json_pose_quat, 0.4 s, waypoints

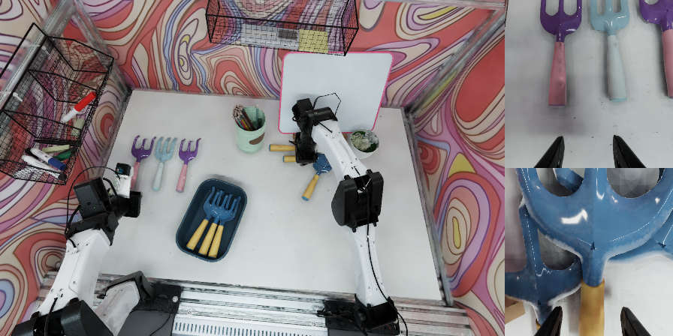R 484 -137 29, 6 -4 -100, -100 -8 -6, 48. L 274 390 87, 63 6 -78, -2 -100 -9, 43. Camera 35 18 857, 42 2 -90, 9 -100 2
{"right": {"position": [0.484, -0.137, 0.029], "rotation": [0.006, -0.732, 0.680, -0.035], "gripper": 0.048}, "left": {"position": [0.274, 0.390, 0.087], "rotation": [0.041, -0.943, 0.023, -0.331], "gripper": 0.043}}

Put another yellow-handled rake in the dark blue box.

{"right": {"position": [0.483, -0.134, 0.015], "rotation": [0.006, -0.732, 0.680, -0.037]}}
